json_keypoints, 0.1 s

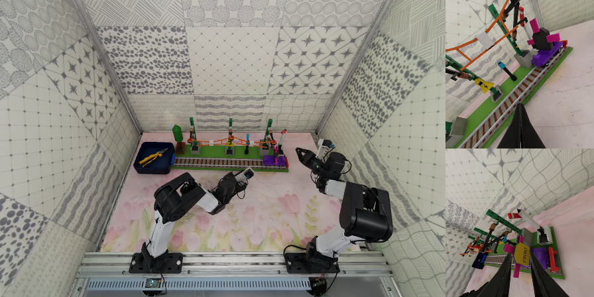R 435 -326 181, 90 39 -18, 16 -70 -69, 30. L 373 -50 95, 85 -48 -22, -52 -68 -52, 0. Camera -135 44 878, 64 0 -76, 0 -100 0
{"right": {"points": [326.9, -372.1, 203.6, 431.3, -308.1, 198.7, 439.2, -342.9, 164.2]}, "left": {"points": [271.1, 7.7, 121.4, 367.6, -56.8, 89.7, 378.1, -43.3, 100.1]}}

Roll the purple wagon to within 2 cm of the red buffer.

{"right": {"points": [328.1, -373.2, 206.6, 431.7, -307.9, 203.0, 440.6, -343.0, 168.5]}, "left": {"points": [270.9, 7.9, 121.1, 367.5, -56.7, 89.4, 377.9, -43.1, 99.8]}}
